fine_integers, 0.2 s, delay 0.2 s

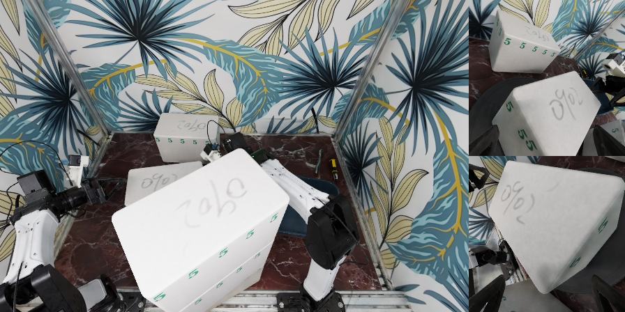R 308 30 207, 2 75 -66, 60 -54 -59, 94. L 299 310 247, 70 -65 -30, -42 -71 57, 94. Camera -109 -55 877, 63 -1 -78, 0 -100 2
30799,3035,20738,-22083,-7217,-3554,9380,29947,30993,24665,20546,-1188,11643,9380

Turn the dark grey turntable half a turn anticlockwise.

30719,2459,21173,-22002,-7322,-3663,9380,36098,32629,23990,21087,-3185,11089,7299
